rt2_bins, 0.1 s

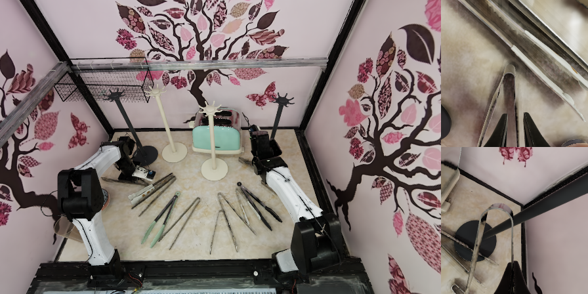R 425 -299 239, 79 -39 -48, 2 -77 64, 3. L 384 313 51, 0 0 -100, -98 18 0, 19. Camera -108 -95 883, 64 0 -77, -2 -100 -2

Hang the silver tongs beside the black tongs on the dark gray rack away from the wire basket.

0 128 129 137 133 116 124 255 128 128 128 128 128 128 203
